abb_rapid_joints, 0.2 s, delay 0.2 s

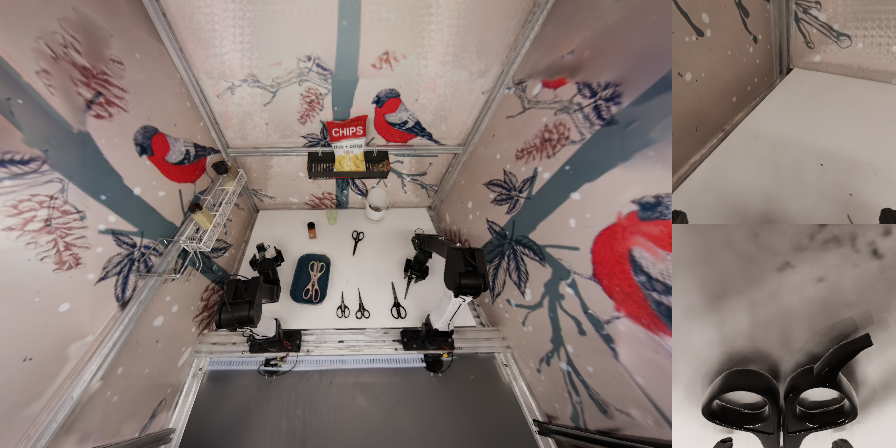R joints -3 106 64 -63 -6 21, 253 -302 19, -26 12 -96, -44 -90 0, 43. L joints 7 88 13 63 -19 -4, 354 396 117, 88 43 -20, 43 -90 -3, 86. Camera -120 59 894, 64 0 -77, -1 -100 -1
T_ROB_R: MoveAbsJ [-2.6,105.8,63.8,-62.9,-5.8,21.2], vmax, fine, tool0;
T_ROB_R: g_MoveTo 42.9;
T_ROB_L: MoveAbsJ [6.9,87.8,13.3,62.7,-18.8,-3.5], vmax, fine, tool0;
T_ROB_L: g_MoveTo 86.2;

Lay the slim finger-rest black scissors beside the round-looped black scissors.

T_ROB_R: MoveAbsJ [-2.6,106.5,63.0,-61.5,-5.8,21.4], vmax, fine, tool0;
T_ROB_R: g_MoveTo 43.0;
